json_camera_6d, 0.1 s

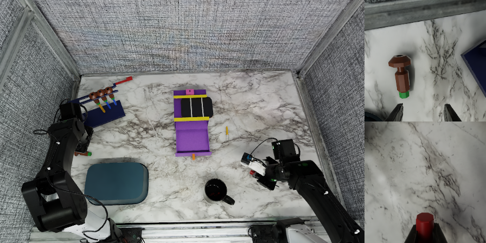R 286 204 842, -28 27 92, 48 -79 38, 15. L -404 85 885, -29 27 92, 18 -93 33, 44. Camera 914, 0 -44 -90
{"right": {"position": [0.286, 0.204, 0.842], "rotation": [-0.829, -0.551, -0.095, 0.482, -0.790, 0.380], "gripper": 0.015}, "left": {"position": [-0.404, 0.085, 0.885], "rotation": [-0.941, -0.260, -0.217, 0.180, -0.926, 0.331], "gripper": 0.044}}

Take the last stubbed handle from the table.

{"right": {"position": [0.286, 0.205, 0.842], "rotation": [-0.828, -0.553, -0.093, 0.483, -0.787, 0.383], "gripper": 0.000}, "left": {"position": [-0.406, 0.112, 0.887], "rotation": [-0.982, -0.168, -0.083, 0.117, -0.897, 0.425], "gripper": 0.048}}
